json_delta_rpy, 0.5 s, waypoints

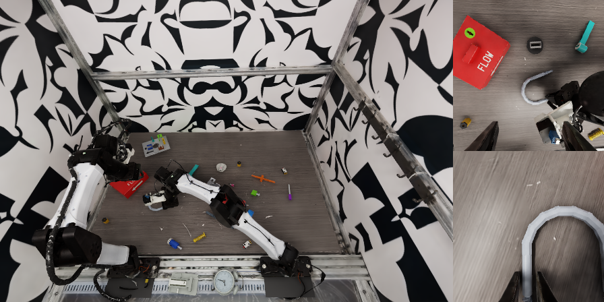R 256 227 16, -18 47 -86, 94 35 0, 15. L 303 312 216, 32 -9 -94, -1 -100 9, 64. Camera -133 -87 921, 62 1 -78, 0 -100 -2

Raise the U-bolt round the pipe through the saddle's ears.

{"right": {"position": {"x": -0.1, "y": -30.0, "z": 40.0}, "rotation": {"roll": -0.3, "pitch": -0.1, "yaw": -0.2}, "grip": 0.00}, "left": {"position": {"x": 0.0, "y": -0.8, "z": 0.7}, "rotation": {"roll": -0.4, "pitch": -0.3, "yaw": 0.1}}}
